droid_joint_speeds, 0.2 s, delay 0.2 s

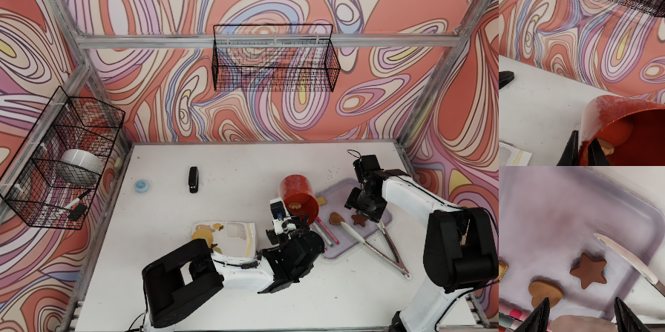R joints 6 103 71 -46 9 39, 367 -288 72, 22 -12 -97, -55 -83 -2, 62. L joints -66 108 57 33 -73 -33, 317 -17 193, 99 13 -9, 15 -95 28, 11. Camera -109 71 890, 64 0 -77, -1 -100 -1

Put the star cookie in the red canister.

[0.00, 0.00, 0.00, 0.00, 0.00, 0.00, 0.32, 0.00, 0.00, 0.00, 0.00, 0.00, 0.00, 1.00]
